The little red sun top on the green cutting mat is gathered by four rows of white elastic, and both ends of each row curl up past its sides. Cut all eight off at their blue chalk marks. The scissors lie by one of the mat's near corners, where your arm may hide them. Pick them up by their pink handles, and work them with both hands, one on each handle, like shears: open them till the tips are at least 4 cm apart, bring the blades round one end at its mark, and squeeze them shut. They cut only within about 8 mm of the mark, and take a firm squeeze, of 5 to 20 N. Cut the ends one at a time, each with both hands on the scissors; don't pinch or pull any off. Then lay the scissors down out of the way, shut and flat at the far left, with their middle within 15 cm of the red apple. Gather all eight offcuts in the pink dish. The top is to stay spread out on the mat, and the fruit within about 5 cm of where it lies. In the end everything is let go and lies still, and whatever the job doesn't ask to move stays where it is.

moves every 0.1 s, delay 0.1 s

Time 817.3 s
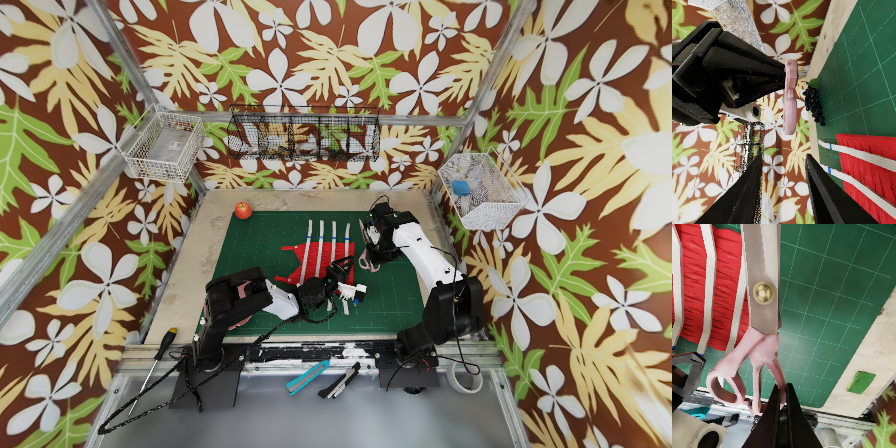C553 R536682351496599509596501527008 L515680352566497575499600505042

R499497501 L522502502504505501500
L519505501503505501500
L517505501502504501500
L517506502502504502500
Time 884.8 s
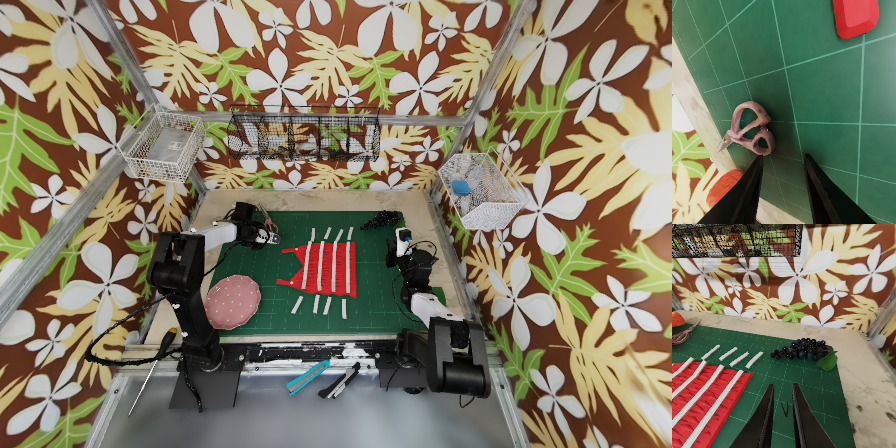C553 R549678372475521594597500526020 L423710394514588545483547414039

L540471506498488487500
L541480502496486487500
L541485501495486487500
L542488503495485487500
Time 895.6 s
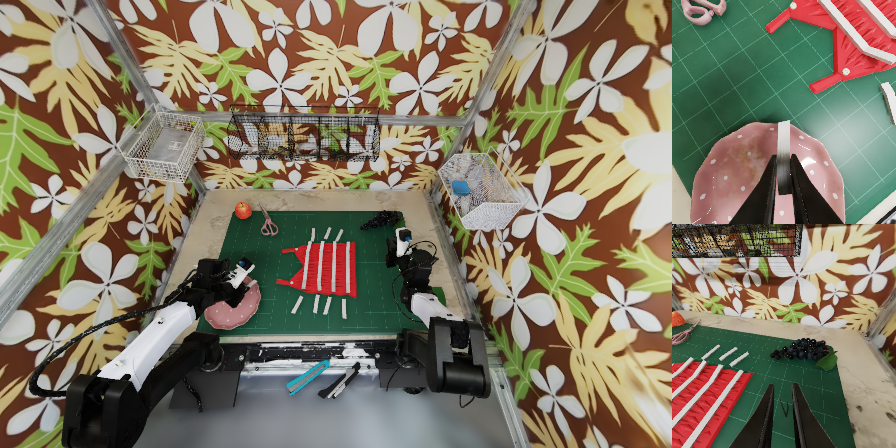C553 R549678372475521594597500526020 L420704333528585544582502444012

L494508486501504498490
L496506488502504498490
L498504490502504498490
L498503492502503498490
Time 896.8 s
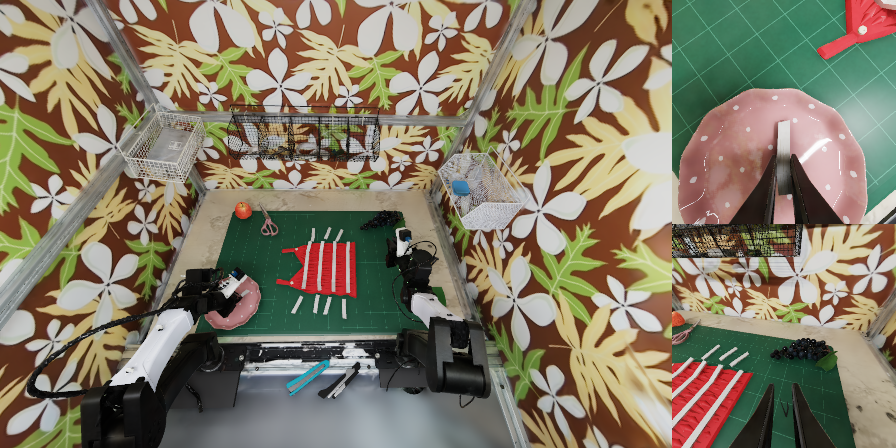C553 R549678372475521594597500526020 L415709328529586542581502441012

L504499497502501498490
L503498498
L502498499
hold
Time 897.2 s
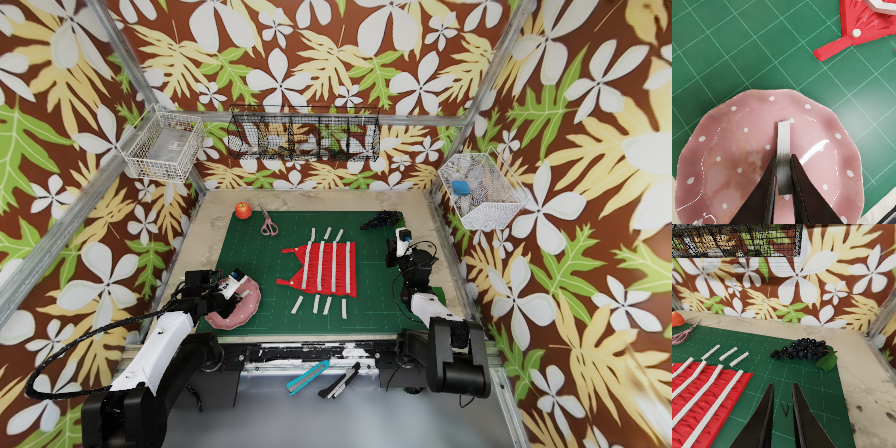C553 R549678372475521594597500526020 L416708328530585543581502441012

hold
hold
hold
hold
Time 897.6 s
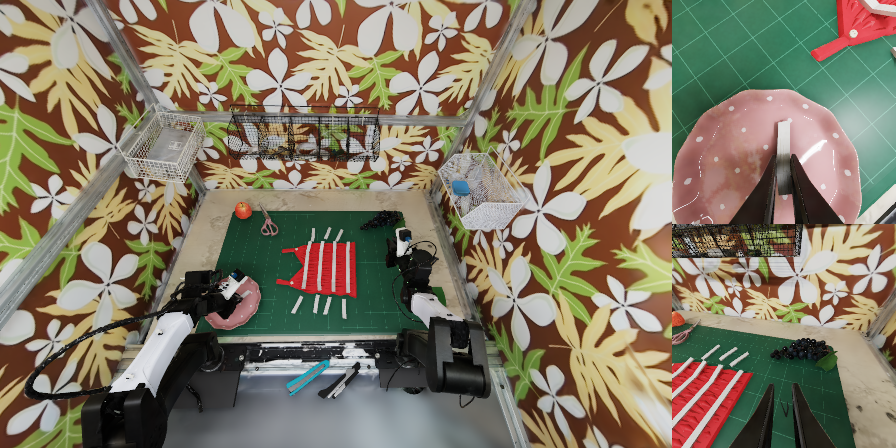C553 R549678372475521594597500526020 L416709327531585543580501441012

hold
L499500500500500500515
L499500500500500500515
L500500500500500500513
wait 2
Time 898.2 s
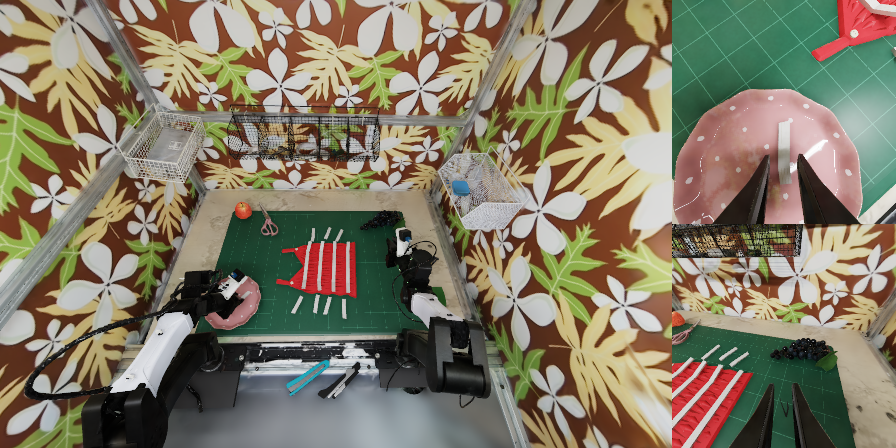C553 R549678372475521594597500526020 L416709327531585543580501441026

hold
L506488505
L511477510500498499500
L520471519501497500500
L523470529502494501500
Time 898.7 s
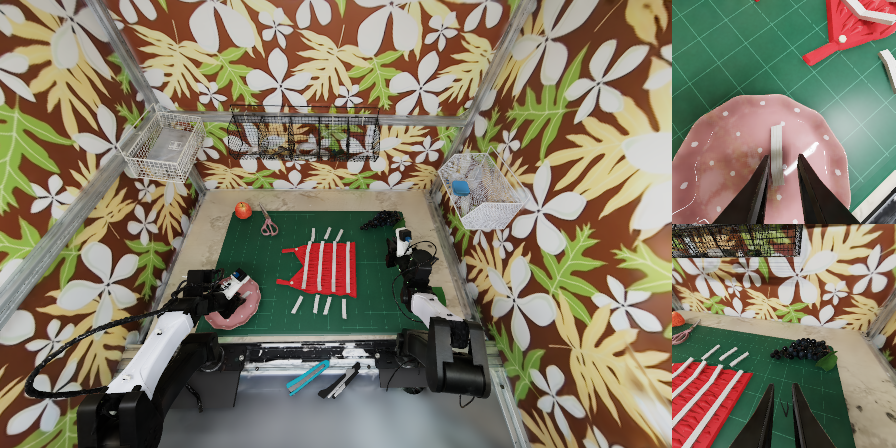C553 R549678372475521594597500526020 L420704329534584542578500438026

L525475532501492501500
L514483529502489501500
L515483533504488501511
L520482537506489501511
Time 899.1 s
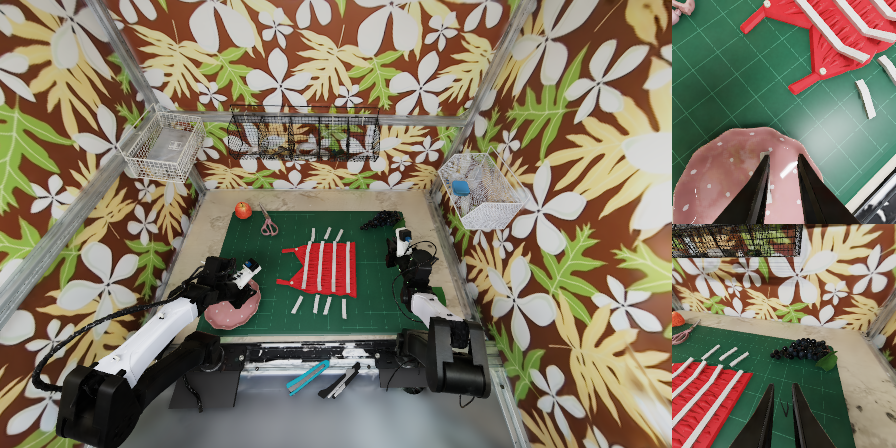C553 R549678372475521594597500526020 L428701333533586538579497438029

L529479543507491500505
L521480539508491500500
L522481539508491499500
L525482540508491499500
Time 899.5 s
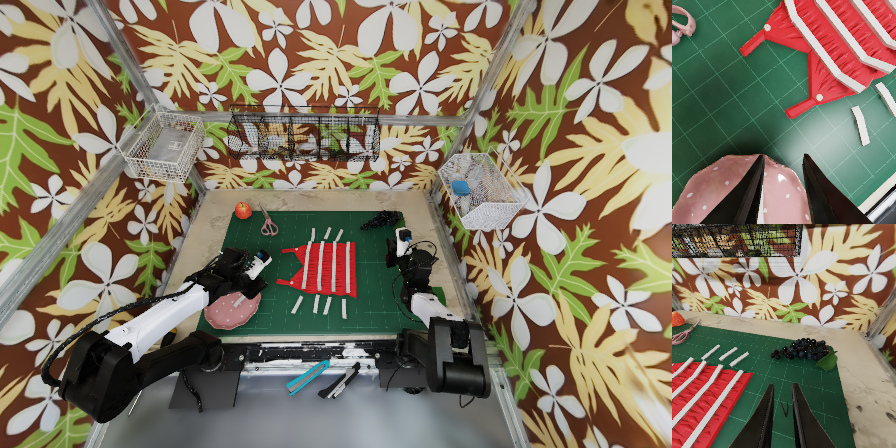C553 R549678372475521594597500526020 L437699340531586539581498441037

L532484543507492500500
L525485537507492499500
L525485538508492499500
L527486539507492499500
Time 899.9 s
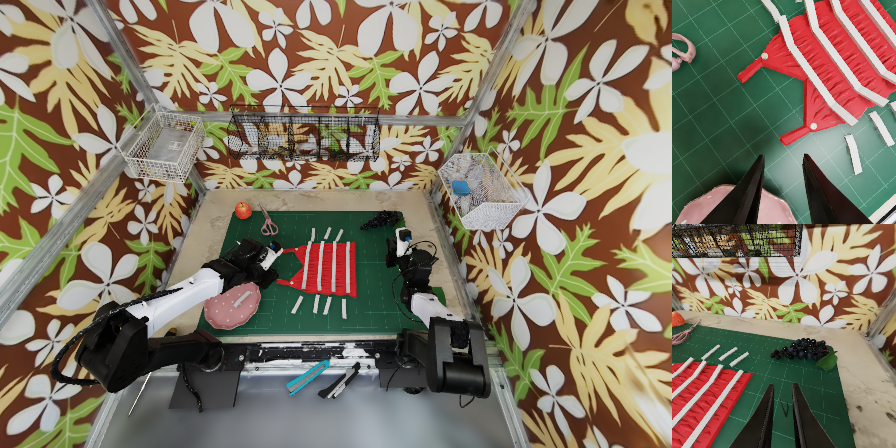C553 R549678372475521594597500526020 L445698347530587540582498443037

L534487542507492499500
L526488536507493499500
L526489536507493499500
L528490537507493499500
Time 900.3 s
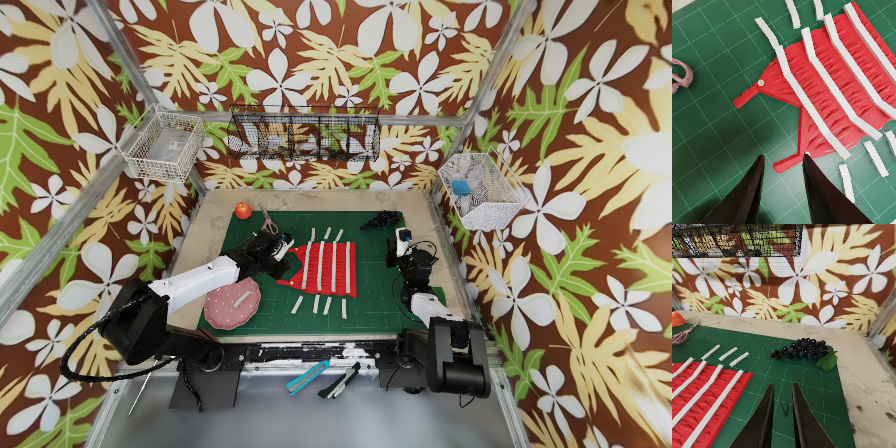C553 R549678372475521594597500526020 L454697355529586542584498446037

L535491541507493500500
L527492534506494499500
L527492534506493499500
L528494536506493499500
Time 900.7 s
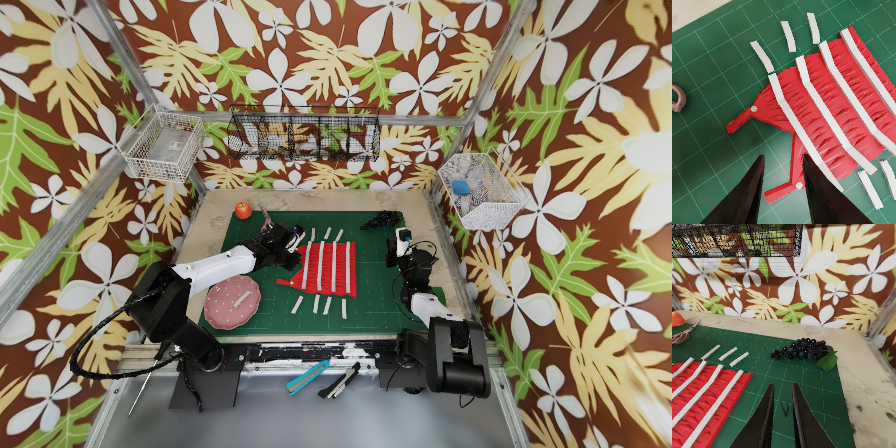C553 R549678372475521594597500526020 L463697363528586543585498448037

L535495539506493500500
L527497531505494500500
L526498530505494500500
L526499532505493501500
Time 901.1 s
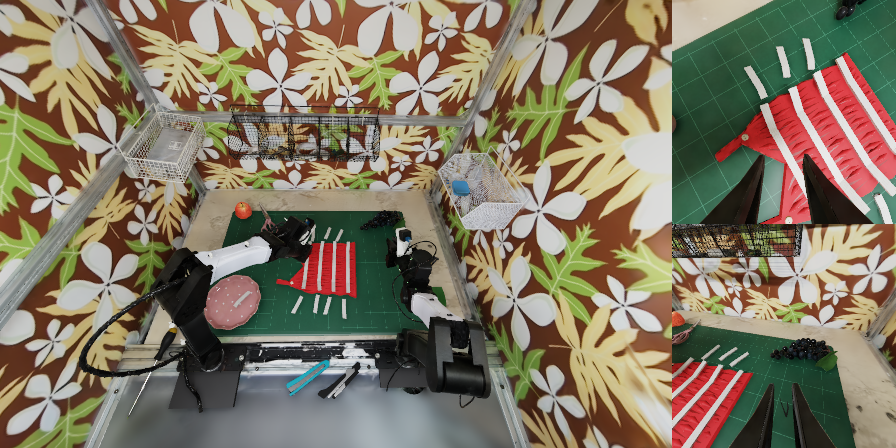C553 R549678372475521594597500526020 L473697371528585545586498450037

L533501537505493501500
L525502528504494501500
L523505526503494502500
L524507528502493502500
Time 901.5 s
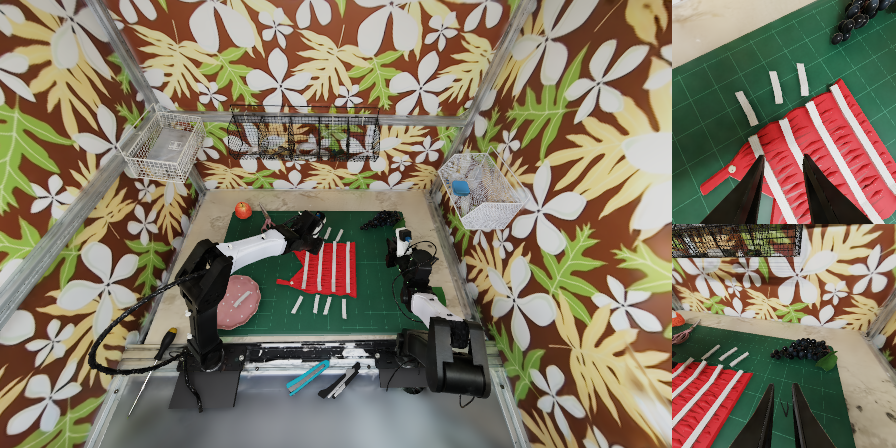C553 R549678372475521594597500526020 L482698380528584547588498452037

L531508534503493502500
L524509526503494502500
L521513522502494502500
L522515524502494502500
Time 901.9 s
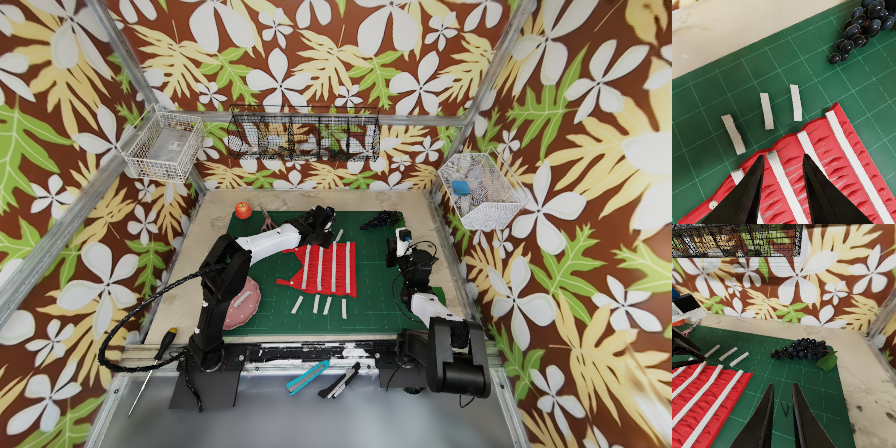C553 R549678372475521594597500526020 L491700388527583548589498454037

L526516529503494502500
L521515524503494502500
L514519517502494503500
L509519513502494503500
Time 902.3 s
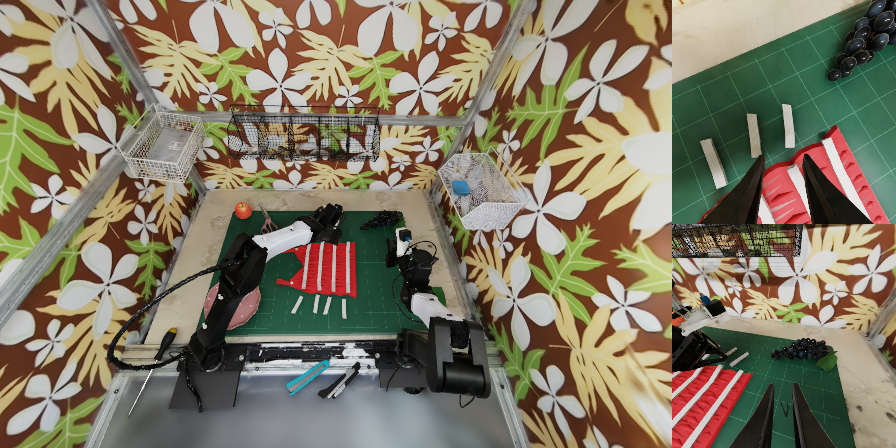C553 R549678372475521594597500526020 L500705395526583549590497457037

L508519513503495502500
L507518512503495502500
L507515512504495502500
L508511512504496501500
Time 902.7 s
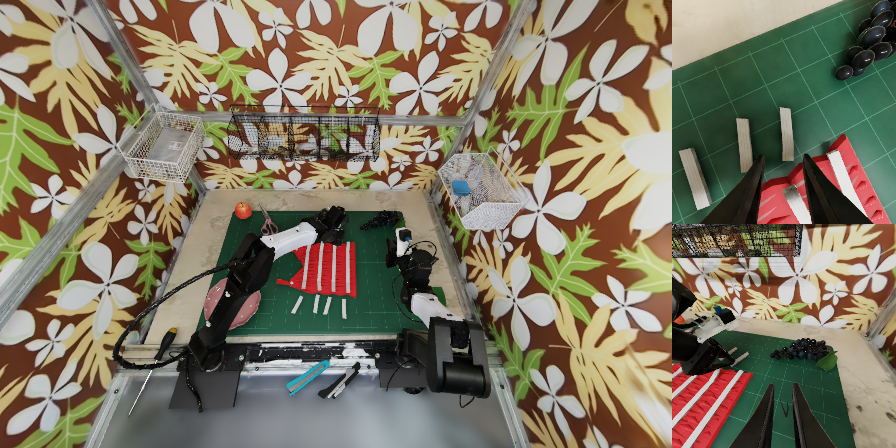C553 R549678372475521594597500526020 L501710396525584548591498458037

L507508511504496501500
L507508511504496501500
L506509511504496501500
L506510510504496502500
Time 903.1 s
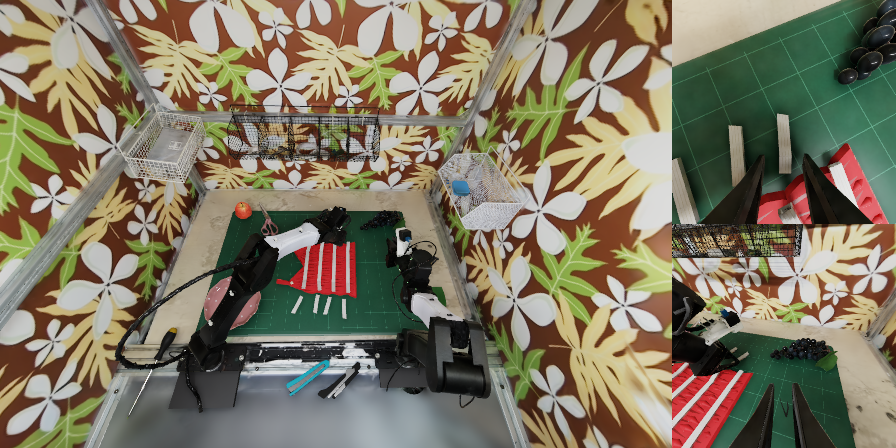C553 R549678372475521594597500526020 L503713398525584549591497459037

L504509509504496502500
L503506508504496502500
L502504507504497502500
L502503507504497501500
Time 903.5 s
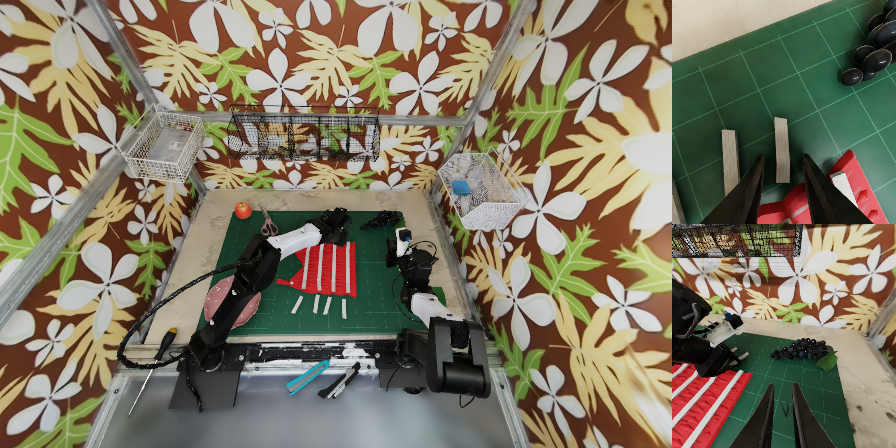C553 R549678372475521594597500526020 L504714398524584549591498459037

L502503507504497501500
L502503507504497502500
L502502507504497501500
L501503505503498501500
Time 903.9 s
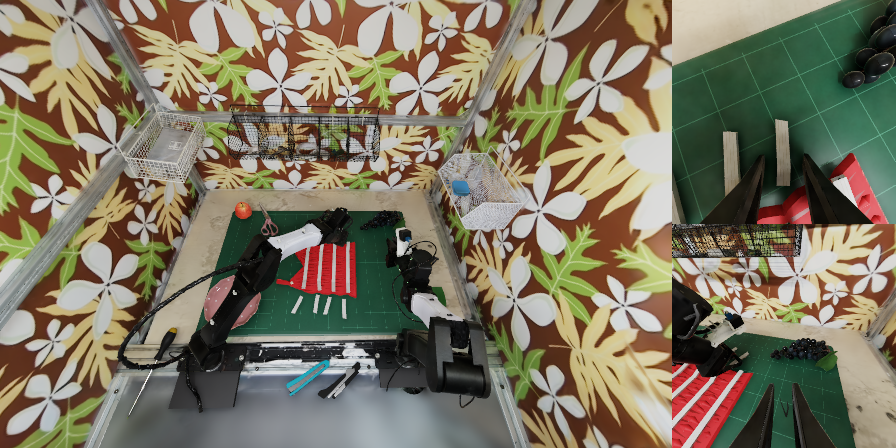C553 R549678372475521594597500526020 L504714399523583551592499460037

L499502502
L499502501
L499502500
L499502500
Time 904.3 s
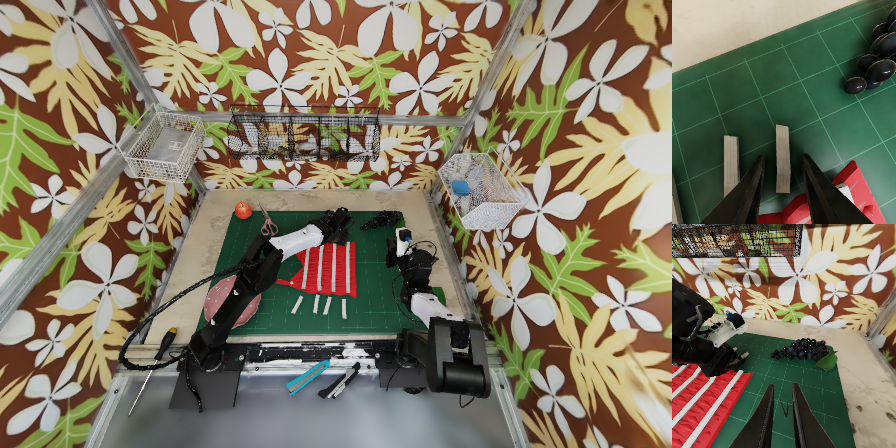C553 R549678372475521594597500526020 L504714400522582553592501462037

L499502499
L499502499
L499502499
L499502499
L499502499
L499502499
L499502499
L499502499
L499502499
L499502499
L499502499
L499502499
L499502499
L499503499499500500493
L499504499499500500493
L499504498499500500467
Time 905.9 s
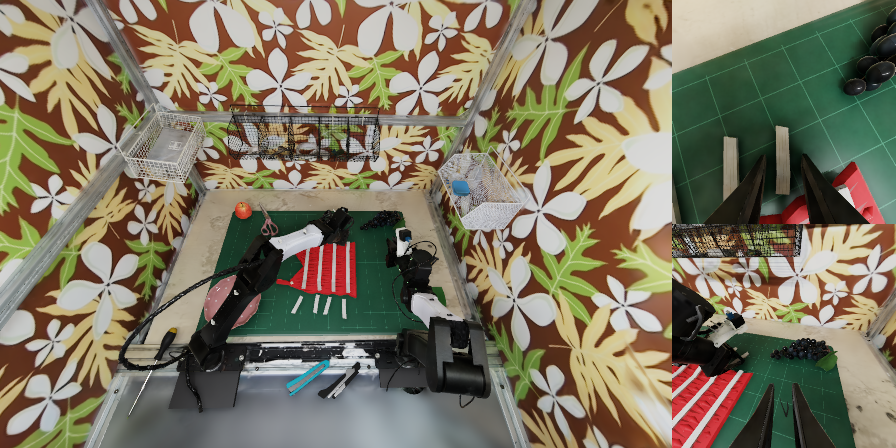C553 R549678372475521594597500526020 L505714400522581554592500462030

L500504498499500500470
L499504497498500501489
L499505496497501501489
L499505496497501501489
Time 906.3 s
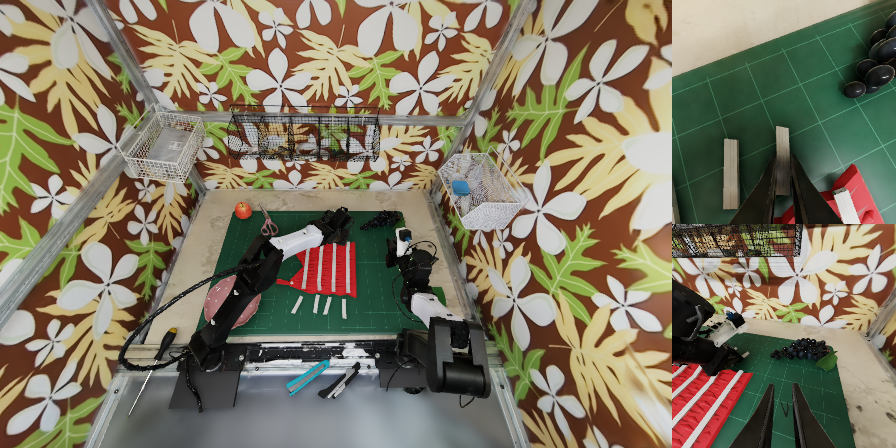C553 R549678372475521594597500526020 L505714401522581555593500462012

L499493496
L499480496
L499471497
L500464499
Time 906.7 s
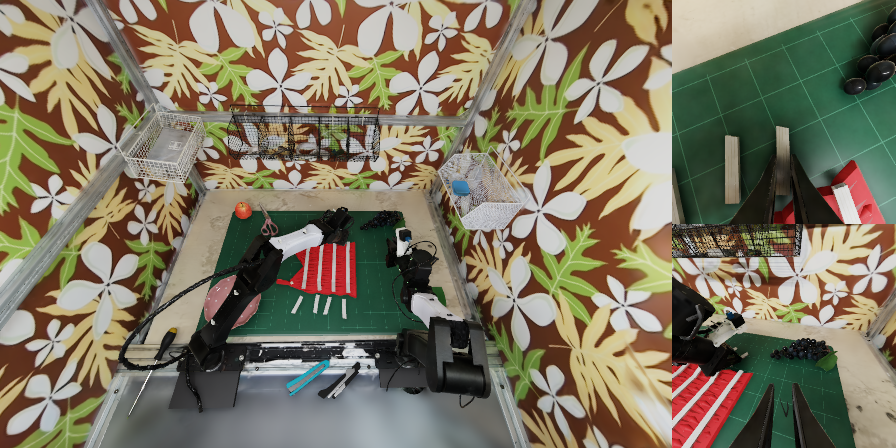C553 R549678372475521594597500526020 L504714399520583551592501462012

L490454490
L478446480502500498490
L470445473502500497490
L473439477505500495490
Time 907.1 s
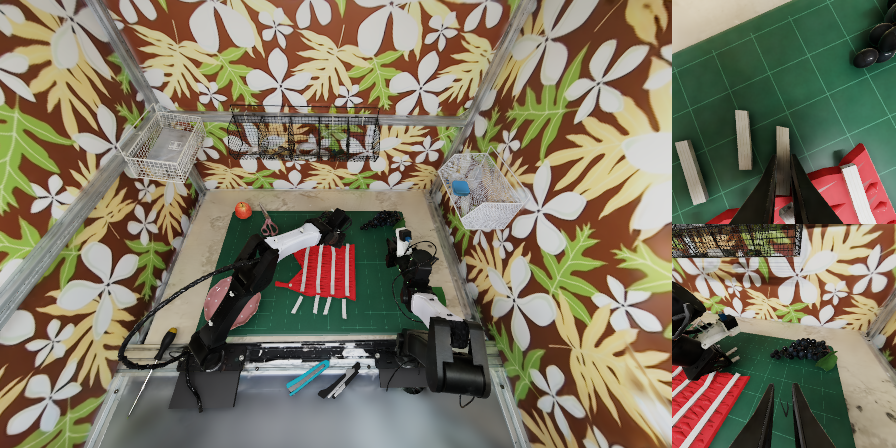C553 R549678372475521594597500526020 L496711391516588545592504461012

L476444482507500493490
L476455483507500493490
L474461482506500494490
L475462483506500494490
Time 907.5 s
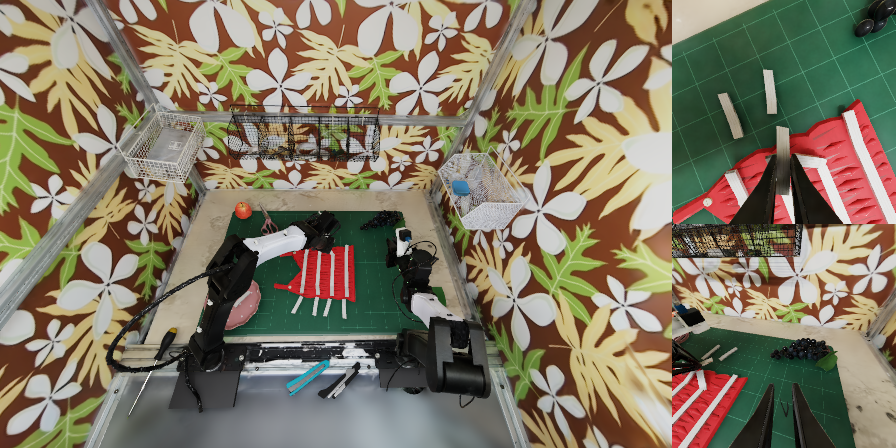C553 R549678372475521594597500526020 L487706382515588544592503462012

L477461484507501493490
L477461484508501493490
L477463484508501493490
L477465484508501493490
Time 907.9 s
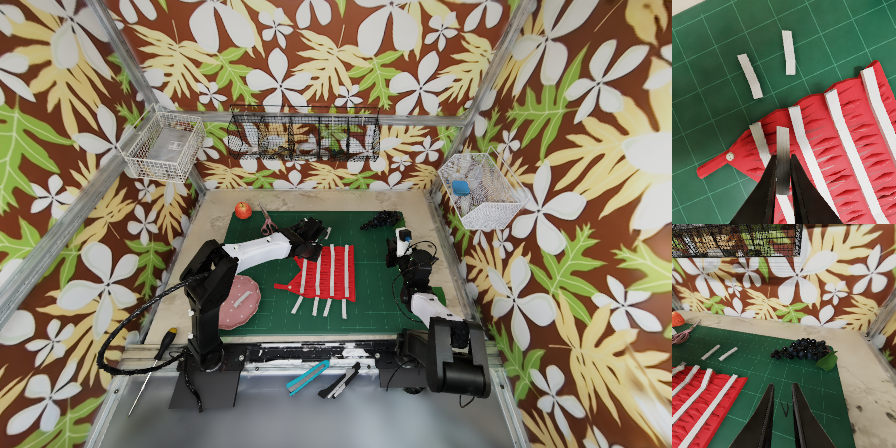C553 R549678372475521594597500526020 L474704371514590542592503462012

L476468484508501493490
L476470484508501494490
L476472483507501494490
L477474483507501494490
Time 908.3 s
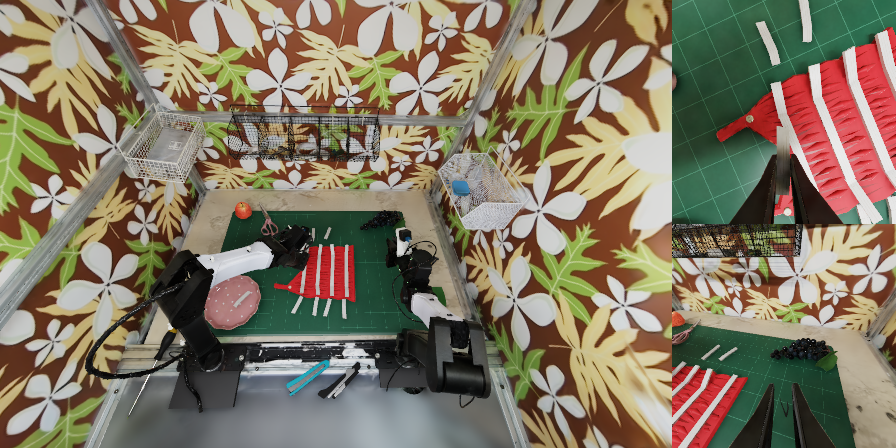C553 R549678372475521594597500526020 L464702361514590541592503462012

L476476483507501494490
L475478482507501495490
L475479481506501495490
L475480481506501495490
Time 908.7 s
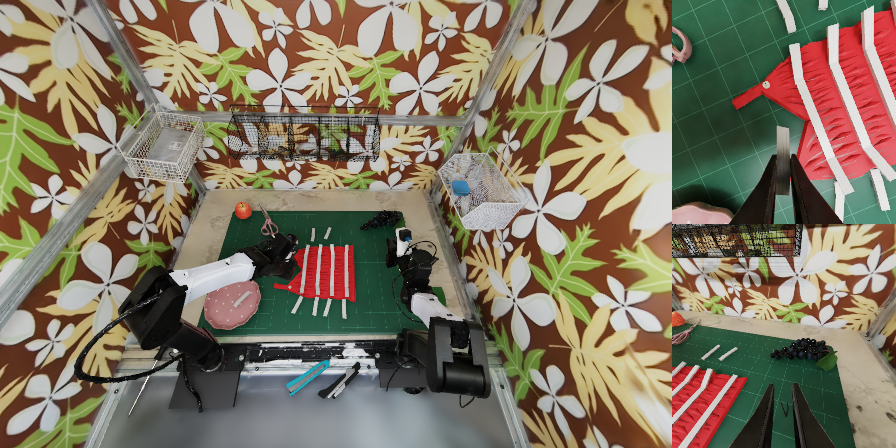C553 R549678372475521594597500526020 L453701352514590541593502462012

L474483480506501496490
L472486478505501497490
L472489477504501497490
L472491476503502497490
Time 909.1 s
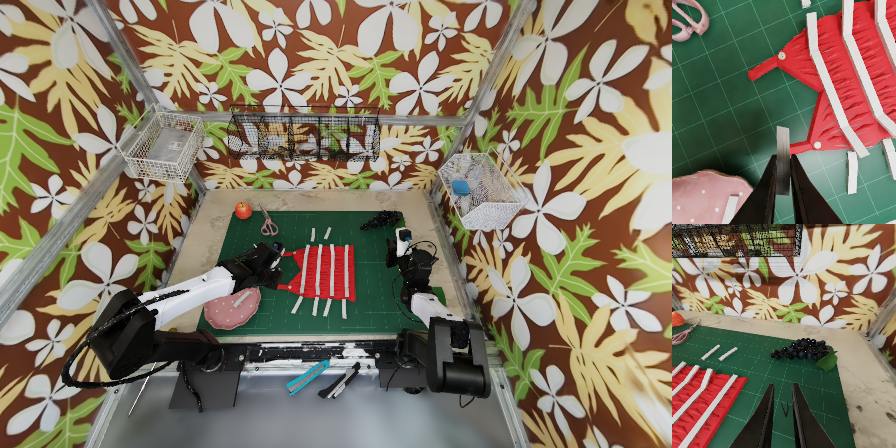C553 R549678372475521594597500526020 L445701345515590542593502463012

L472493476503502498490
L472494475503502498490
L472497475503502498490
L472499475502502499490
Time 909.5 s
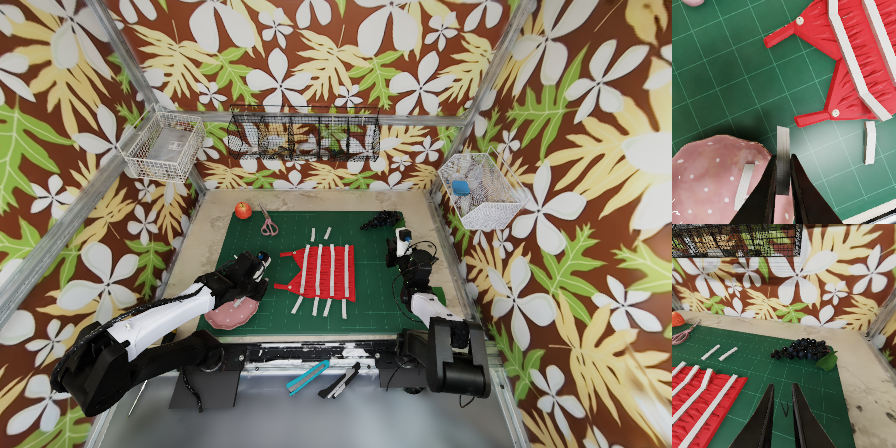C553 R549678372475521594597500526020 L433702335515590541593501464012

L474500476502503499490
L483498483502504499490
L488501487502504499490
L491503490502504499490
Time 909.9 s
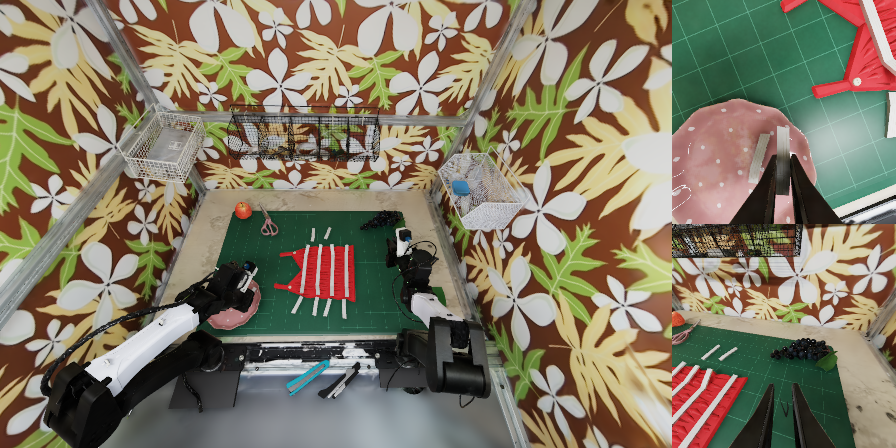C553 R549678372475521594597500526020 L425704328514590540593501464012

L492505491503503499490
L493502494504503498490
L496499497505503498490
L497498500505502498490
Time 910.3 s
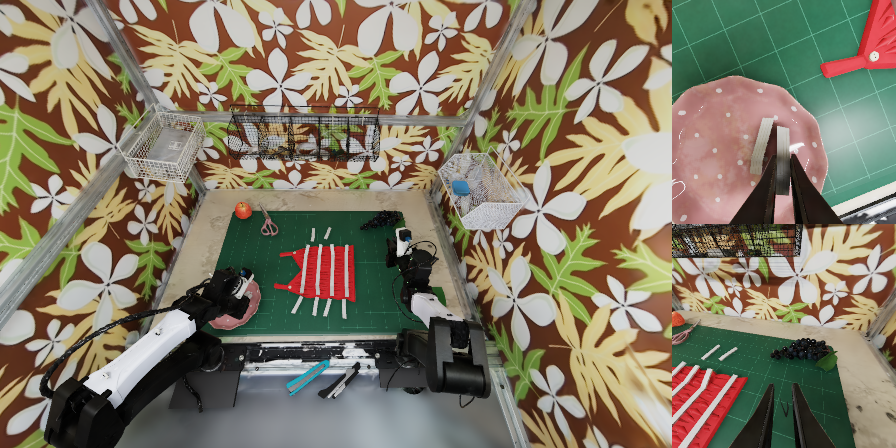C553 R549678372475521594597500526020 L421708324514591538593501464012

L499497500505503498490
L498498500504502498490
L498497501505502498490
L499497501505502498490
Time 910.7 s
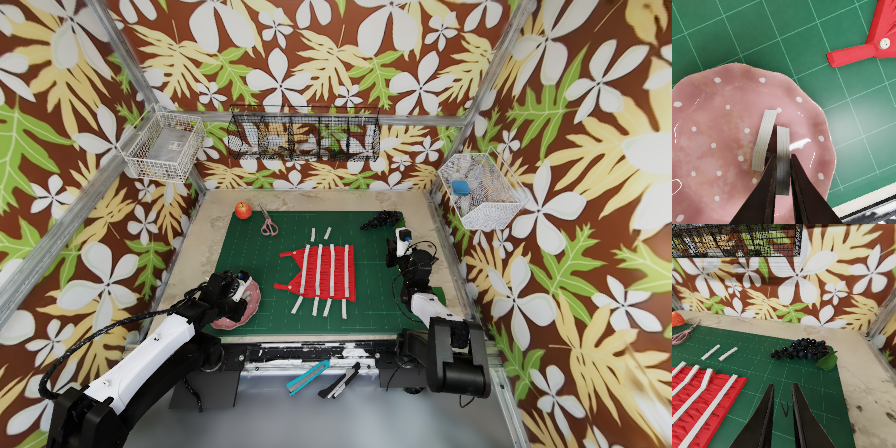C553 R549678372475521594597500526020 L419710322514592538593501463012

L501495503505502498490
L501494503504502499490
L502493504504502499490
L502493505504501499490
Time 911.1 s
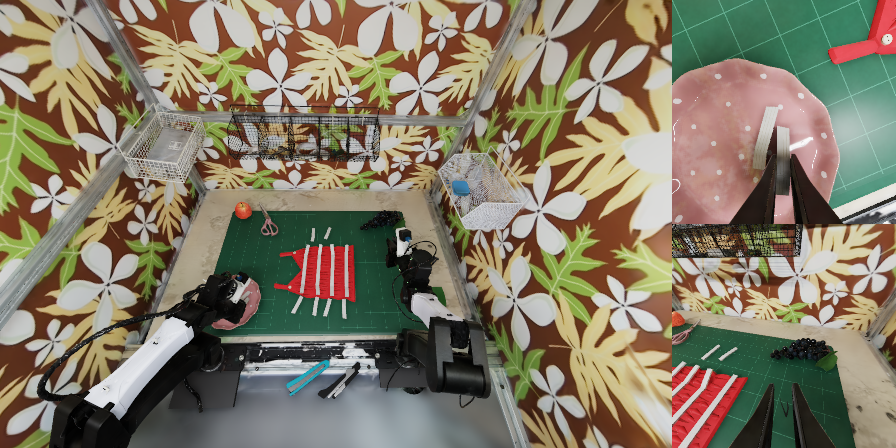C553 R549678372475521594597500526020 L419710322515591539593501463012

L502493505504501498490
L502493505504501498490
L502493505504501498490
L502494504504501499490
L502495504503501499490
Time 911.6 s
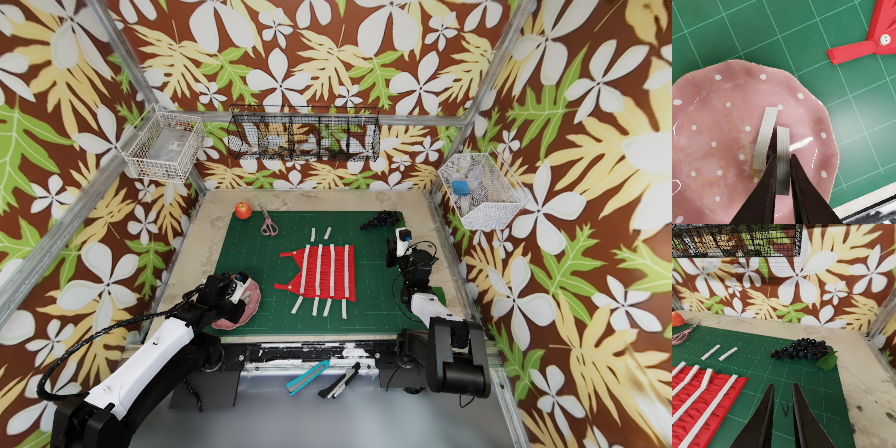C553 R549678372475521594597500526020 L419710322516591539592501462012

L501497503
L501498502
L501498502
L501498502
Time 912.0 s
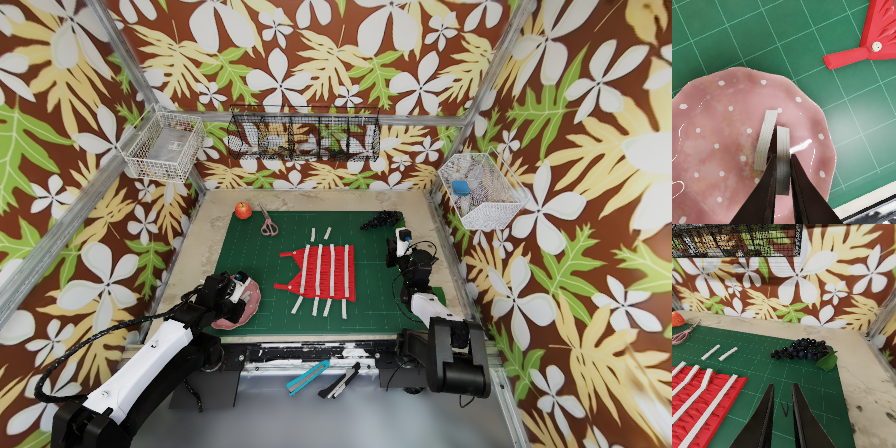C553 R549678372475521594597500526020 L420709323517590541592501461012

L501498502
L501498502
L500498502
L500498502
L501498502
L501498502
L500499501
L500499501
hold
hold
L500499501501499500515
L500500501501499500515
L500500501501499500513
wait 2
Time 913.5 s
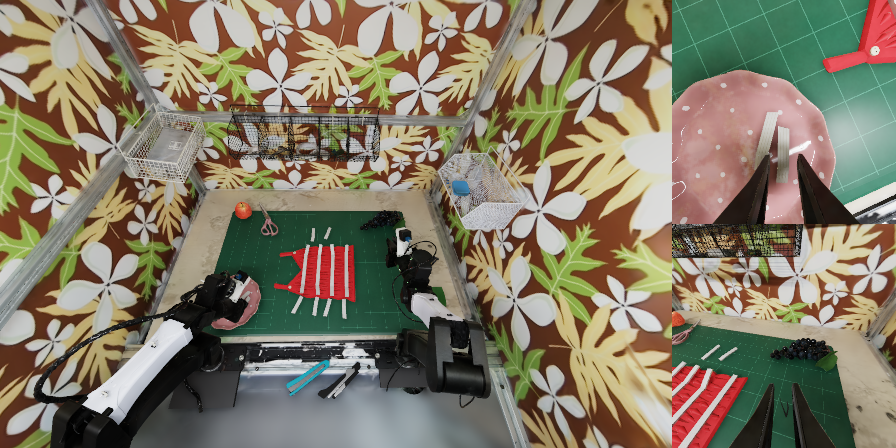C553 R549678372475521594597500526020 L420708323517589542592501462026

hold
L504490504
L508479509
L516474518501499500500
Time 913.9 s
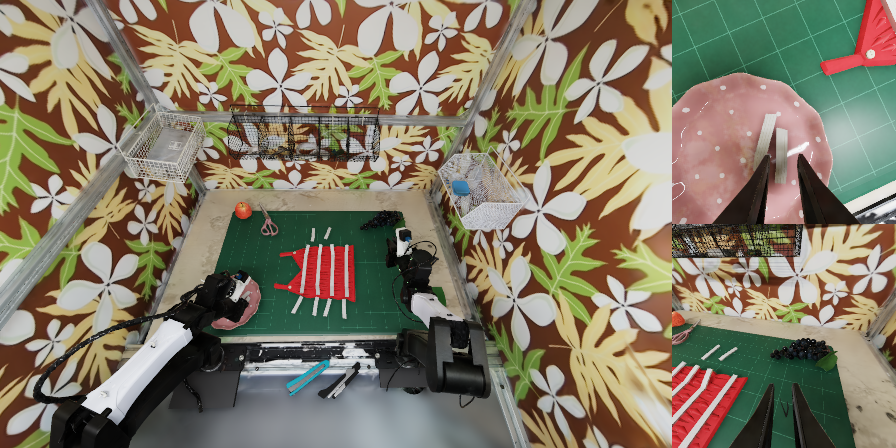C553 R549678372475521594597500526020 L421707324518589543592500461026

L519477524
L521484526499496501500
L523487531501495501511
L525487535503495500511
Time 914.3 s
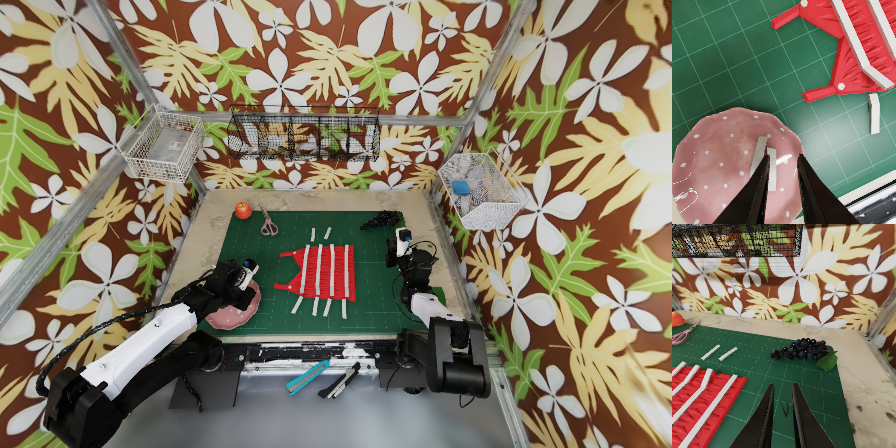C553 R549678372475521594597500526020 L428700331518589541592500460029

L526487537504495499505
L526489538504495499500
L527491538504495499500
L528493537504496500500
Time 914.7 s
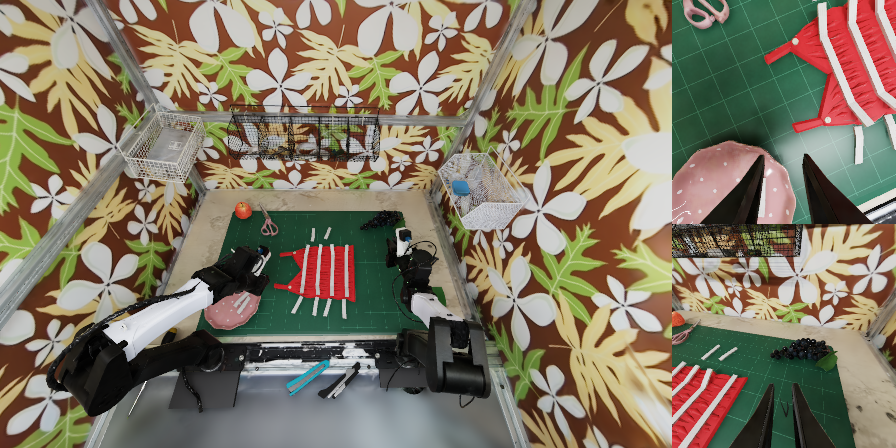C553 R549678372475521594597500526020 L438697341518589542593500462037

L528495537504496500500
L528496538504496500500
L527497538504496500500
L527499537503497500500
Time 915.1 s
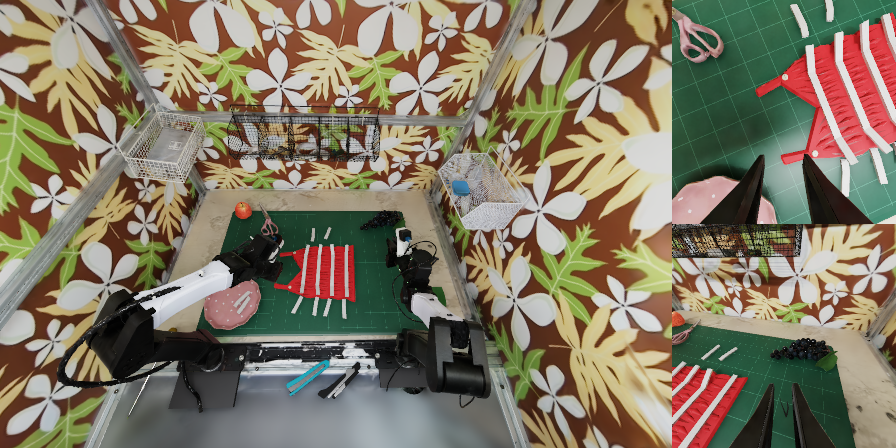C553 R549678372475521594597500526020 L449695354518587545593500464037

L527500537503497500500
L527502536503497500500
L527504535503497501500
L527505535502497501500
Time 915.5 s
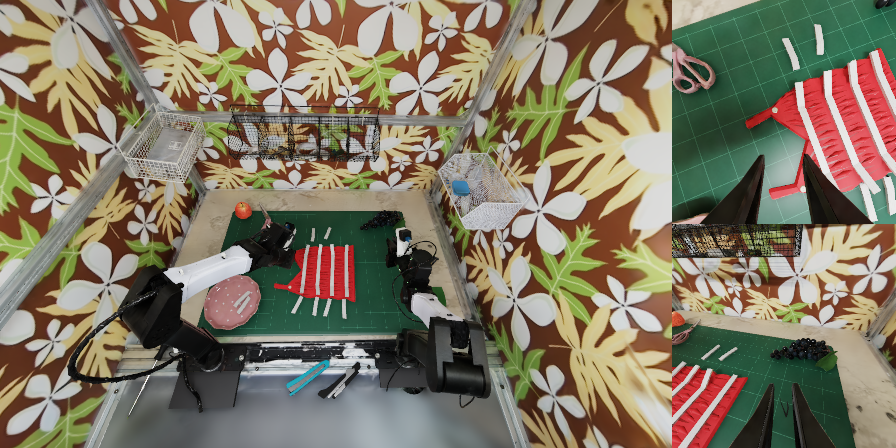C553 R549678372475521594597500526020 L459694365518586548594499466037

L527506535502497501500
L526508535502497501500
L526510534502497502500
L526512533502497502500
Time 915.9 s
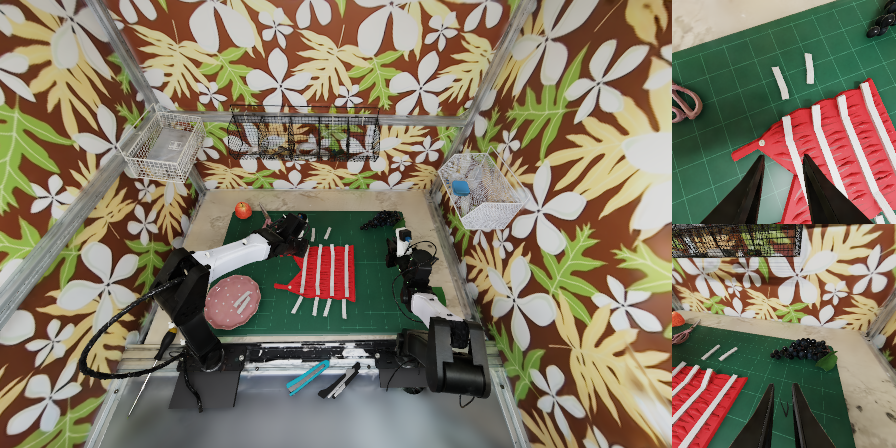C553 R549678372475521594597500526020 L468695375519585550594499467037

L526515533501497502500
L524517532501497502500
L523519532500497502500
L522523530500497503500
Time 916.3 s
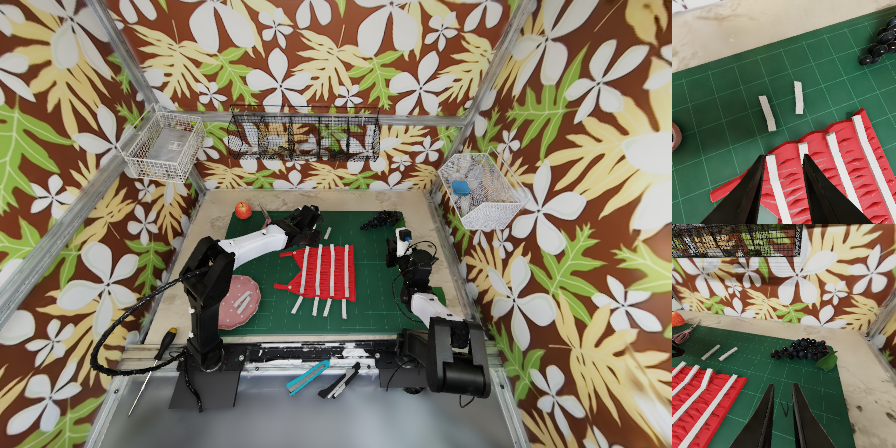C553 R549678372475521594597500526020 L480697389519583553595498469037

L521527528500498503500
L518530523499498504500
L510527515498498504500
L505527511498498504500
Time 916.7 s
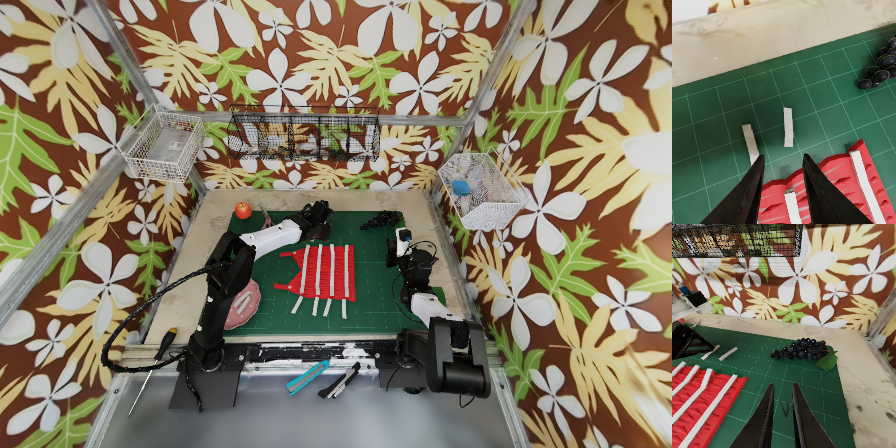C553 R549678372475521594597500526020 L488702398520581555595497469037

L501527507498498504500
L501528507499498504500
L501529506499498504500
L501525506499498504500
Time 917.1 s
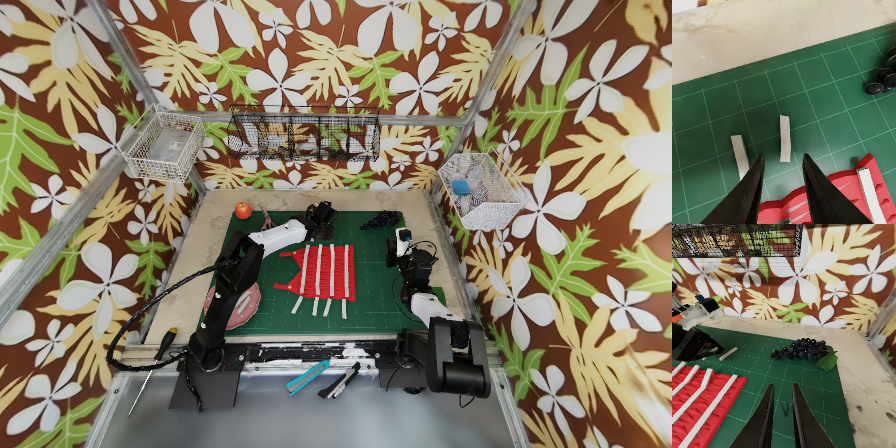C553 R549678372475521594597500526020 L490707400518582554595498470037

L502521506500498503500
L501518506
L500518505
L500519505
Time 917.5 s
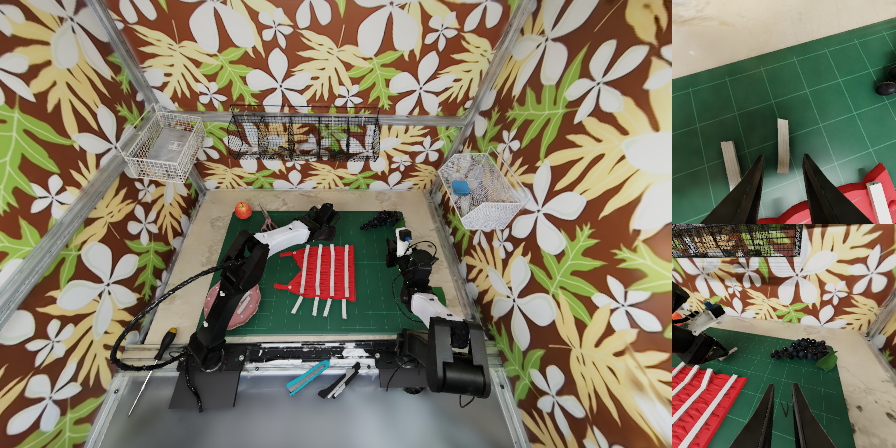C553 R549678372475521594597500526020 L491710401518582554596498471037

L500519505
L499517503
L498515502
L497513502
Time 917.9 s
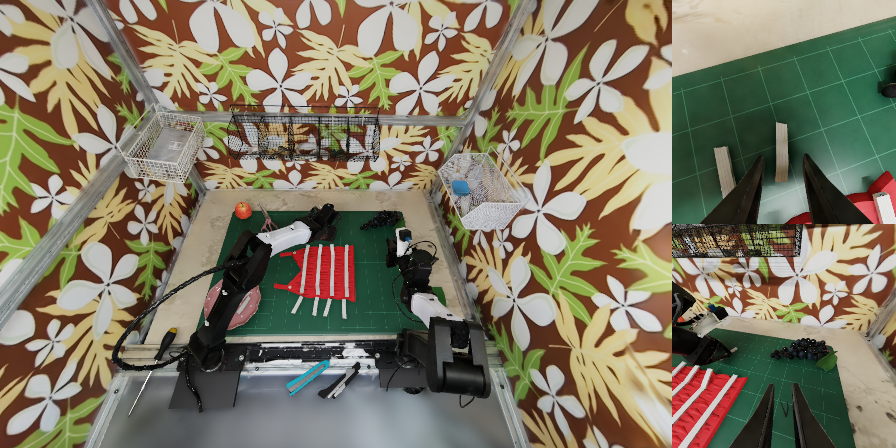C553 R549678372475521594597500526020 L492712402518582554596498471037

L497513501
L497513501
L497513501
L497512501
L498508500
